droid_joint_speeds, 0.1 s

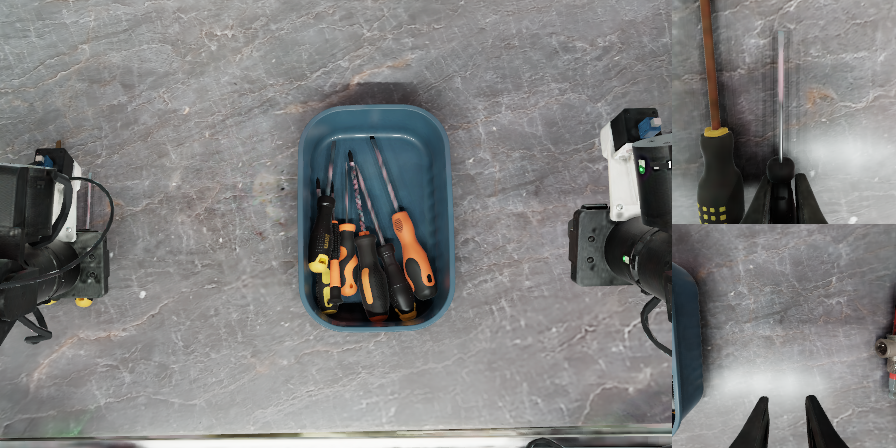R joints 13 69 51 -52 1 11, 256 -251 124, 33 6 -94, 3 -100 -5, 28. L joints -7 79 36 -32 -1 -6, 245 279 20, 22 0 -97, 0 -100 0, 17. Camera 159 -1 777, 16 0 -99, -1 -100 0

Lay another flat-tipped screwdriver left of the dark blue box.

[0.00, 0.00, 0.00, 0.00, 0.00, 0.00, 0.70, 0.00, 0.00, 0.01, -0.01, 0.01, 0.06, 0.70]
